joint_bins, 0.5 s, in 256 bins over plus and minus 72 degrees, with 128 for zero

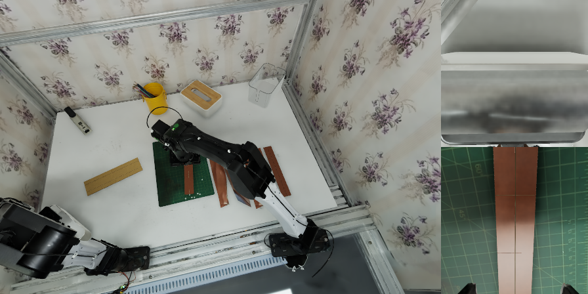R joints 50 139 125 -71 5 50, 322 66 66, 14 0 -99, 1 -100 0, 57. L joints 63 85 45 -42 1 11, 120 530 44, 8 12 -99, 78 -62 -1, 22. Camera -96 -36 877, 50 -3 -86, -9 -100 -1

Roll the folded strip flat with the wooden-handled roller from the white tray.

128 128 127 129 128 128 165 128 130 126 132 128 128 0
